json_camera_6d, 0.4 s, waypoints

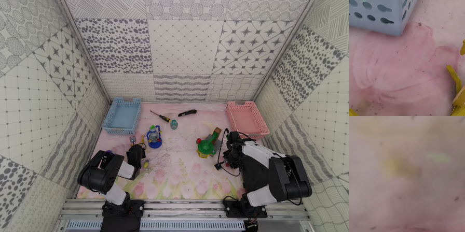R 325 287 886, -1 63 77, -43 -70 57, 34. L -241 199 941, -22 -33 92, 97 -17 17, 21. Camera 886, 1 -63 -77
{"right": {"position": [0.325, 0.287, 0.886], "rotation": [-0.901, 0.333, -0.280, -0.435, -0.699, 0.568], "gripper": 0.034}, "left": {"position": [-0.241, 0.199, 0.941], "rotation": [-0.102, -0.927, -0.362, 0.970, -0.174, 0.170], "gripper": 0.021}}

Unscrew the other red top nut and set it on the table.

{"right": {"position": [0.323, 0.261, 0.844], "rotation": [-0.910, 0.319, -0.265, -0.415, -0.709, 0.570], "gripper": 0.034}, "left": {"position": [-0.226, 0.210, 0.907], "rotation": [-0.094, -0.921, -0.377, 0.974, -0.163, 0.155], "gripper": 0.022}}
